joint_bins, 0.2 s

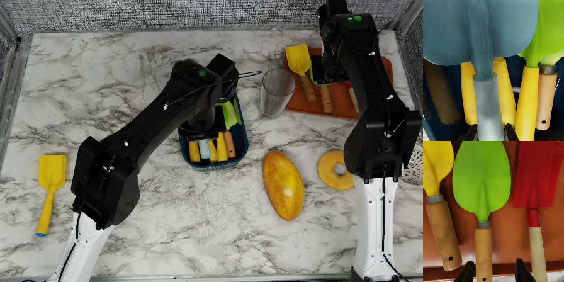R joints 3 147 142 -76 14 3, 526 -320 83, 16 -24 -96, -3 -97 24, 35. L joints -37 139 128 -79 1 -43, 374 17 80, -1 -1 -100, 11 -99 1, 21. Camera 8 7 881, 41 -1 -91, -3 -100 0

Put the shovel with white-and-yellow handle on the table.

128 93 79 132 128 129 102 124 105 113 123 134 142 0
